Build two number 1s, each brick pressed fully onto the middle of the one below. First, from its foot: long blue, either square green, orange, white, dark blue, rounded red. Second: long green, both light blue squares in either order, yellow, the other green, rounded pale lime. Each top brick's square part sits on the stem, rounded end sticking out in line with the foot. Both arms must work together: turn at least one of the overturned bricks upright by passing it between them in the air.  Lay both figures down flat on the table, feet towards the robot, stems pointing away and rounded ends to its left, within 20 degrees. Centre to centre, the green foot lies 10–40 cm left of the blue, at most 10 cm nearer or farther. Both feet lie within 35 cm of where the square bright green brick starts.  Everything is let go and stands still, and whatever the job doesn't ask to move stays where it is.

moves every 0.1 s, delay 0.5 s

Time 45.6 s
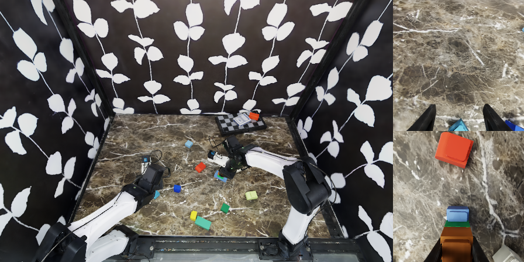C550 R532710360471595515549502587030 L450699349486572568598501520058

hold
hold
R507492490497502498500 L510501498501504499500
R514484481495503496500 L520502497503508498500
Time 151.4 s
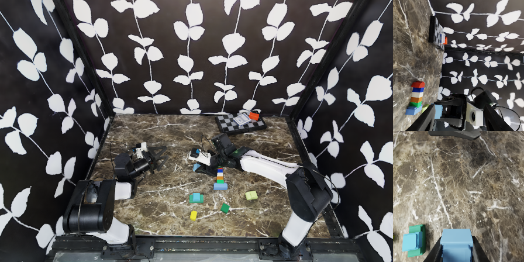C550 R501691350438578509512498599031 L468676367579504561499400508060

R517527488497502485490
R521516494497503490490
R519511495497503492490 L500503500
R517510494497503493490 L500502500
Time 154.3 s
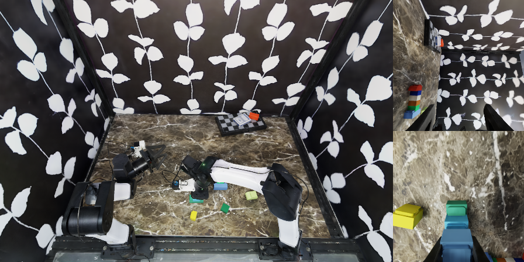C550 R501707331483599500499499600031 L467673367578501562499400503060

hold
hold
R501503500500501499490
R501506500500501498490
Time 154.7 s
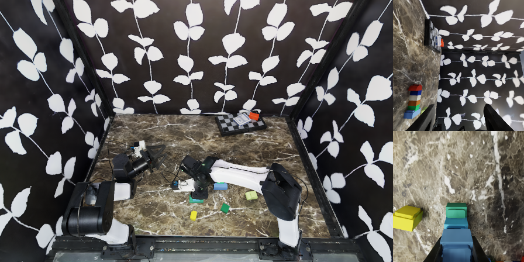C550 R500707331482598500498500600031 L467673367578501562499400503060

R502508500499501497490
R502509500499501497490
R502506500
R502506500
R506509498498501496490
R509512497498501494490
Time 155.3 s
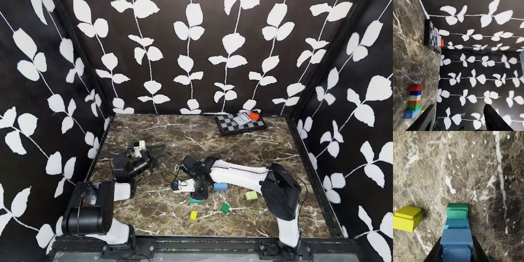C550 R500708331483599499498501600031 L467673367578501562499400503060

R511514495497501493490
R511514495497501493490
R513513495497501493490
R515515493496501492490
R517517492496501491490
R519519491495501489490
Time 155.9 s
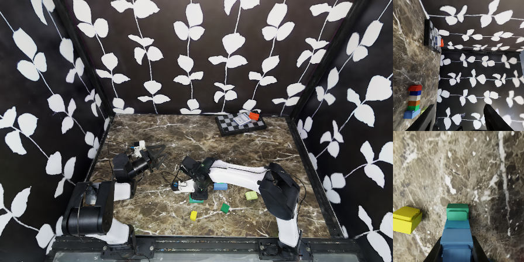C550 R500709331484599498498501600031 L467673367578501562499400503060

R520519490495501489490
R520519490495501489490
R520519490495501489490
R520519491495501489490
R520519490495501489490
R520519490495501489490
R520519490495501489490
R520519491495501489490
R520519491495501489490
R515514493496501492490
R510508495498500495490
R505503497499500497490
R500498499500500500490
R501498500500500500531
R501499500500500500531
R501499500500500500527
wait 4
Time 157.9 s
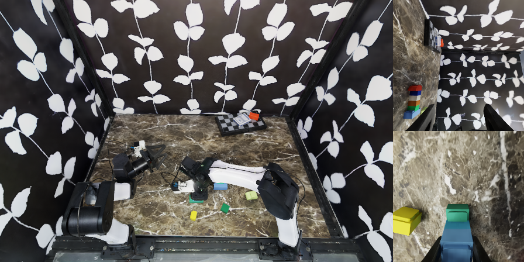C550 R500709331484599498498501600060 L467673367578501562499400503060

R509491495498500496500
R517483490495500492500
R524461488495503489500
R525439490496506489500
R508434488501515489485
R495437484506524488485
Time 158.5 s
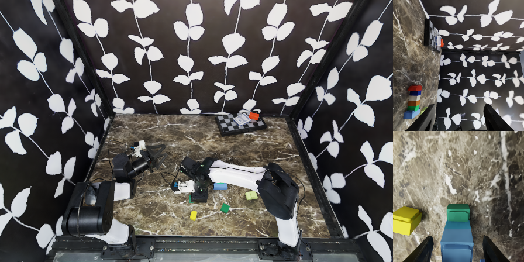C550 R501710330484599498498502600060 L467673367578501562499400503060

R485474468505523483491
R483514455502520478500
R491546461499514477500
R494553473500510481500
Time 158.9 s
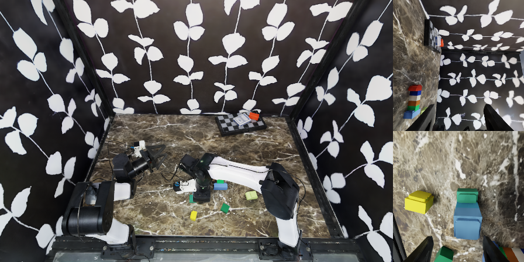C550 R504699328494600493502507600055 L467673367578501562499400503060

R501533490502507489500
R506517500503506494500
R506506504504504496500
R506503504503503497500
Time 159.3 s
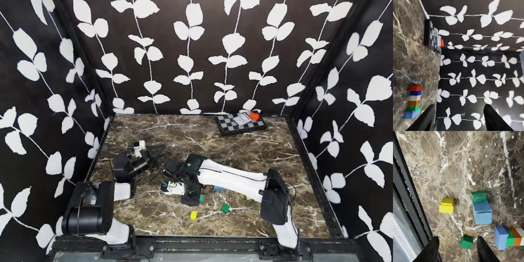C550 R495700313509599494517505598046 L467673367578501562499400503060

R503500505504502498500
R503500505503502498500
R503500505503501498500
R503500505503501498500
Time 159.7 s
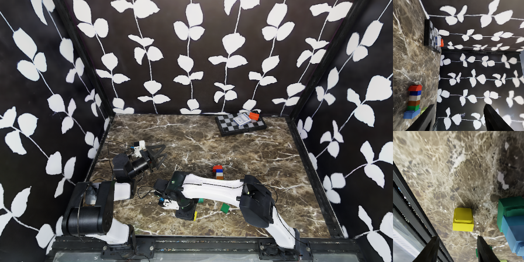C550 R495706310516598493521504598046 L467673367578501562499400503060

R503500504503501498500
R503500503
R502500501
hold
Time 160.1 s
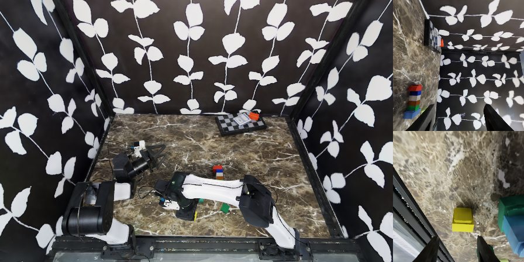C550 R495706311516598493522503598046 L467673367578501562499400503060

hold
hold
hold
R499511501500501502500
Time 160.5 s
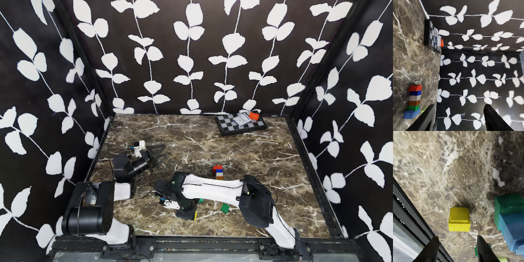C550 R496706312517598496523500597046 L467673367578501562499400503060

R496521502500502504500
R498529500500502503500
R498529500500502503500
R498524500500501502500
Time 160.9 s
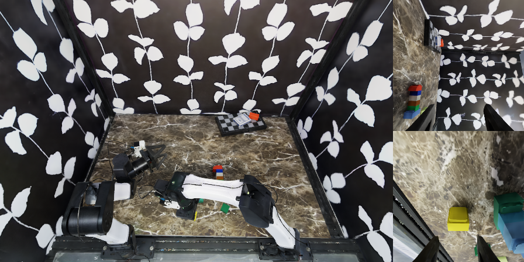C550 R496707312517598496523500597046 L467673367578501562499400503060

R499519500
R497512501
R496506501
R495503502
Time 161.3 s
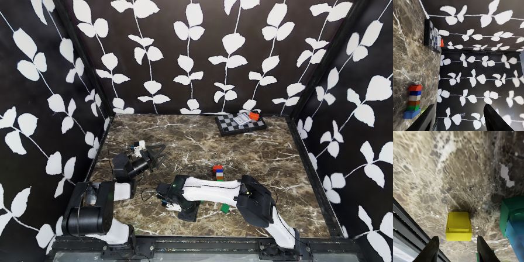C550 R498713311519598495524500597046 L467673367578501562499400503060

R496503501
R496502501
R497502501
R497501501499500501460
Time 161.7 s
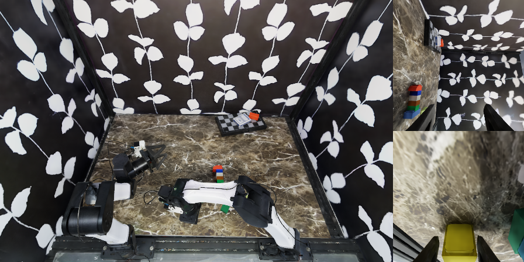C550 R499717311519598495524500597046 L467673367578501562499400503060

R498501500499500501460
R499501500499500500470
R499501500500500500470
R499501500500500500470
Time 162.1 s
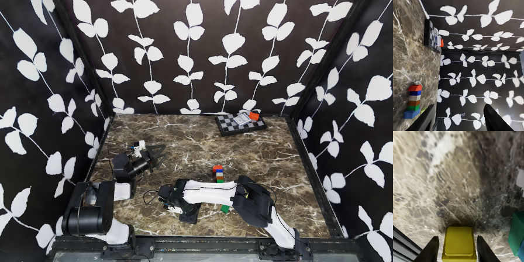C550 R498718311518598496524500597046 L467673367578501562499400503060

hold
hold
hold
hold
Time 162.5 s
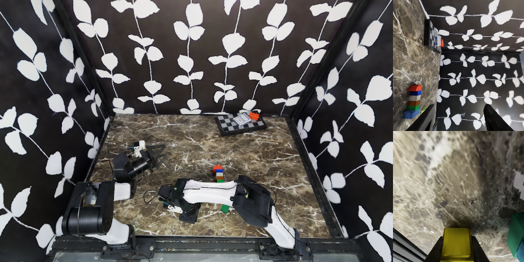C550 R498718311518598496524500597031 L467673367578501562499400503060

R499490497499500501490
R500479494497501502490
R494465495495502516490
R488451497493504530490
R493441503493506543490
R493437507494506551490
R495442511497503557490
R494446513500499560490
R494448516506495562490
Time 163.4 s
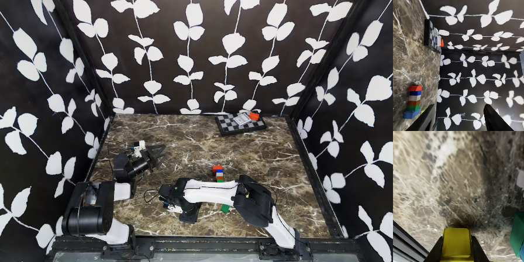C550 R500713310506599490528508596031 L467673367578501562499400503060

R493445519512493564490
R492448521518491561490
R494450521522490557490
R493454520526489551490
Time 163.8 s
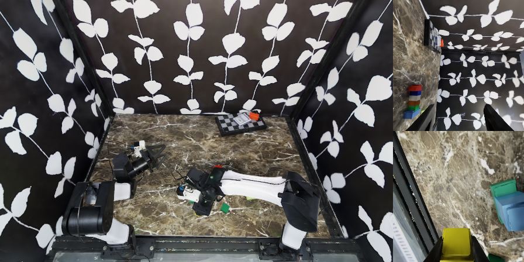C550 R507700314459590487530527592031 L467673367578501562499400503060

R494456518529489546490
R493458516531488541490
R493461515532488537490
R494471515530490531490
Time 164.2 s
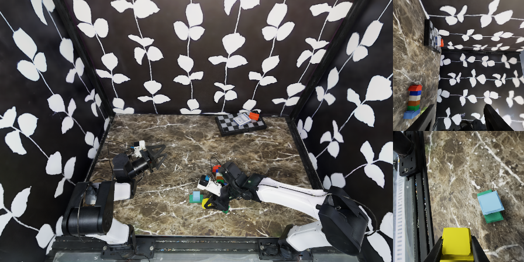C550 R512695321421562495518531594031 L467673367578501562499400503060

R495477514529491527490
R495490510522493519490
R495501507517495513490
R496505502511496508490
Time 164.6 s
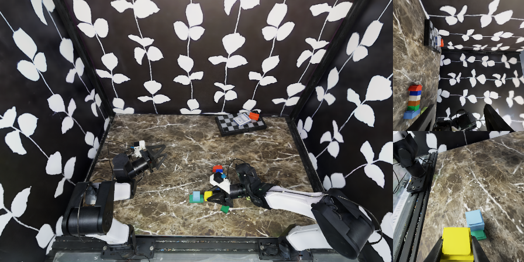C550 R512693326407537499507518598031 L467673367578501562499400503060

R498506499507497505490
R498496498507497505490
R499490498507498505490
R499487498507498505490
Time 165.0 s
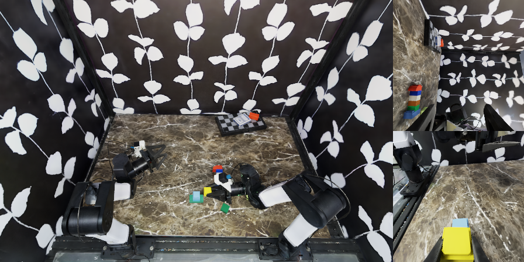C550 R511697331403523499501507600031 L467673367578501562499400503060

R499488497506498505490
R500490497505498504490
R500491496504498503490
R500491497504498503490
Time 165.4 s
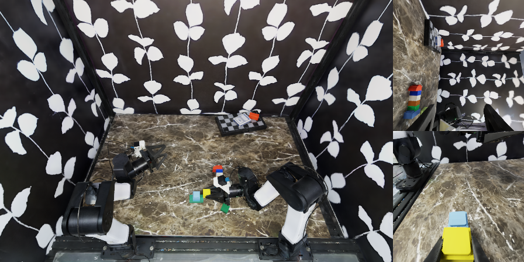C550 R511702331402522499500506600031 L467673367578501562499400503060

R500493498503499502490
R500493499503499502490
R500495500
R499496501
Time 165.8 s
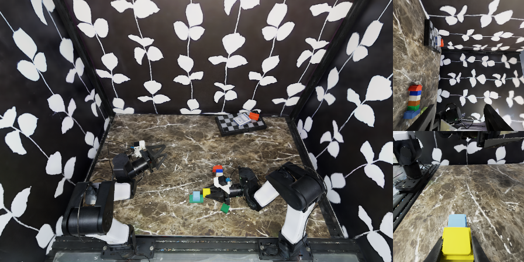C550 R511701331402520499499503600031 L467673367578501562499400503060

R499497501
hold
hold
hold
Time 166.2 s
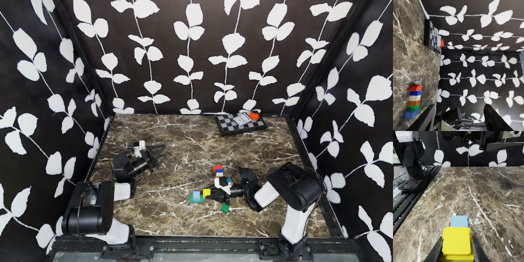C550 R511700330402519498498502600031 L467673367578501562499400503060

hold
hold
R489501501
R478501502
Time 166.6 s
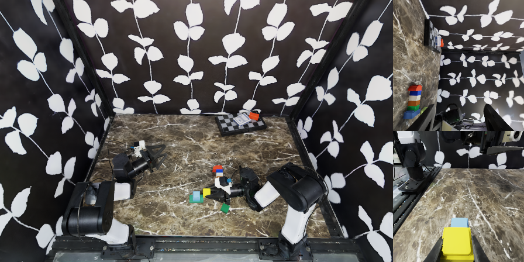C550 R511699330402518498498500600031 L467673367578501562499400503060

R471501504500502500490
R470503506499503500490
R479506507498505499490
R485506508498505499490
R491509508498504499490
R494514507498504499490
R497513505498503499490
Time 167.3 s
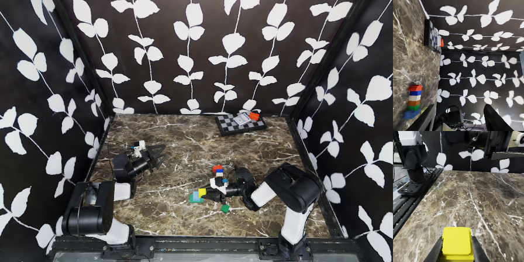C550 R504698329402517496495498600031 L467673367578501562499400503060

R497509504
R497504503
R497504503
R497505503
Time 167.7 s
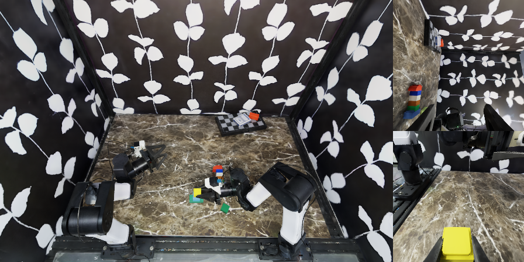C550 R501700330402518498498499600031 L467673367578501562499400503060

R498506502
R498505502
R499502502
R499500502
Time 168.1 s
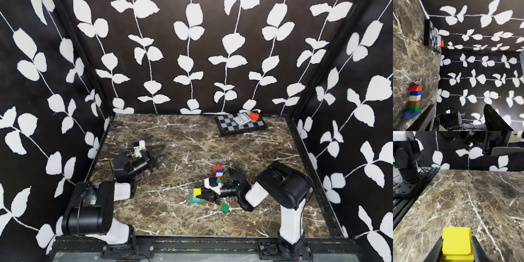C550 R501700331402518498498498600031 L467673367578501562499400503060

hold
hold
hold
hold
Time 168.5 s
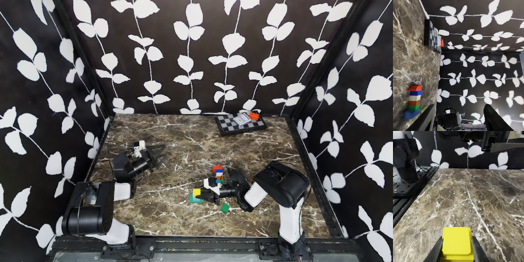C550 R500701331402518499499500600031 L467673367578501562499400503060

hold
R500500498
R499500498
R499500498
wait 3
R501502499
R501505499499499499490
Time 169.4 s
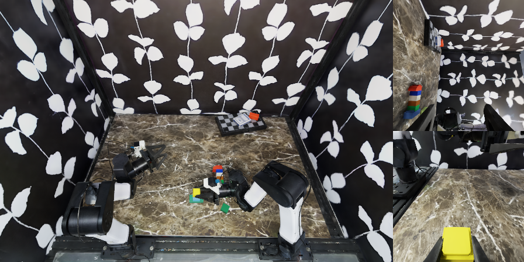C550 R500701331402518499499500600031 L467673367578501562499400503060

R501507498498499499490
R501509498498500498490
R501507498
R501507498498500498490
R504514496495500496490
R505519495493500494490
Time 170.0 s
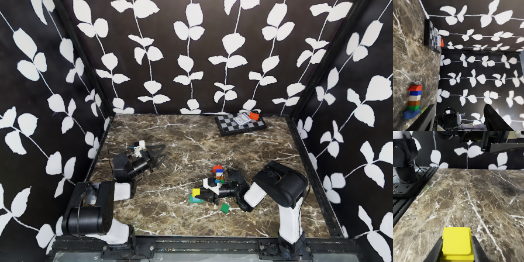C550 R500702331402519499499500600031 L467673367578501562499400503060

R507523493491500492490
R507523493491500492490
R508526492490500491490
R509528492489501490490
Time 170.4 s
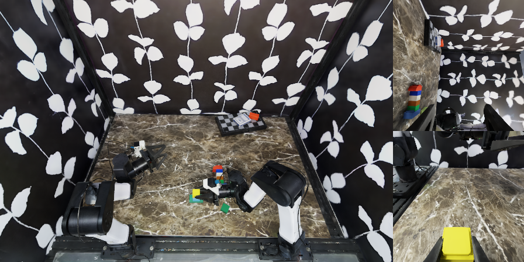C550 R500702331402518499499500600031 L467673367578501562499400503060

R509531491488501489490
R510534490487501488490
R511536489486500488490
R512538488485500487490
R512538488485500487490
R511535489486501488490
R511535489486501488490
R511534489486501488490
R511534488486500488490
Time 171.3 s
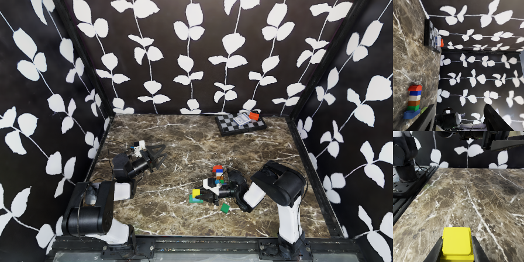C550 R500703331402519499499501600031 L467673367578501562499400503060

R511534488486500488490
R511534488486500488490
R511534488486500488490
R509525491490500491490
R506516494493500494490
R503508497496500497490
R500499500500500500490
R500501500499500499531
R500501500499500499531
R501501500499500499527
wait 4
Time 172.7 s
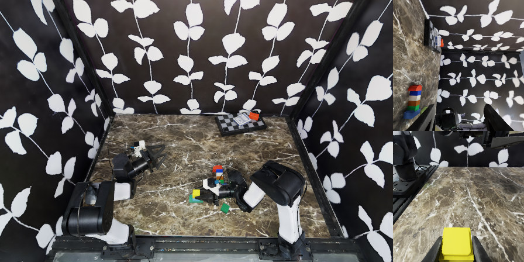C550 R500703331402519500500501600059 L467673367578501562499400503060

R510500494499499498500 L503503497498498500500
R519500489498497496500 L505505495495497500500
R534503486499500490500 L516502483495498501500
R545506488501504484500 L527499471495500501500
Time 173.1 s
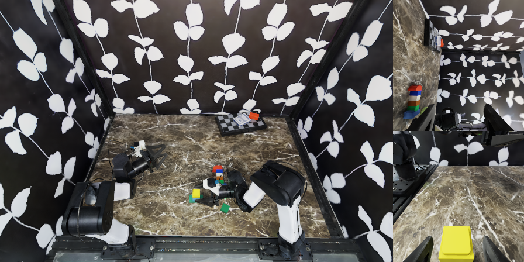C550 R500704331402520499500502600060 L467673367578501562499400503060

R540510481505503479500 L532495465497503501500
R531515475508500475500 L529494467499504501500
R526522473509497471500 L520498476498503500500
R526527471510495467500 L514501481498502500500
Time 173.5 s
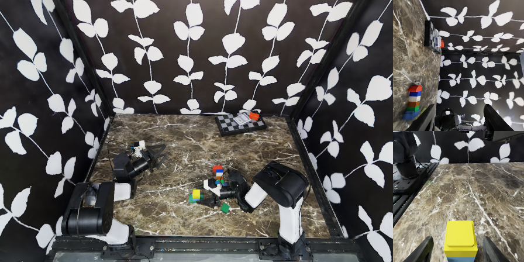C550 R506703329403525500501503600060 L470672365577502563499400504060

R530528474511492463500 L506506490
R531524478513489462500 L502508494497499501500
R534518483516484460500 L500508497497499501500
R537516483517480457500 L500508496
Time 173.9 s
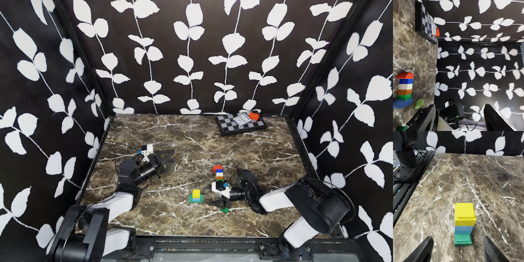C550 R513700325408538506503492600060 L480666356582500558499400500060

R538513484516474455500 L500507496
R538509486516470455500 L500506496
R539507490513466456500 L501505497
R541508491510464455500 L501502498
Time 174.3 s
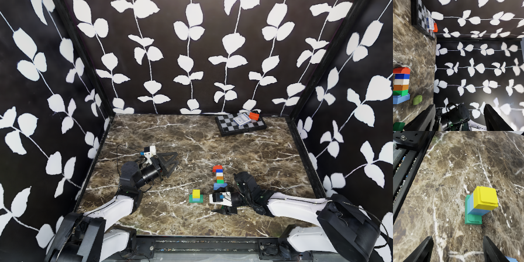C550 R519703319427568506486476596060 L481666354582500558500400501060

R539509494507462456500 L500501499
R536506496504461459500
R527505501503466467500
R518503506502472474500
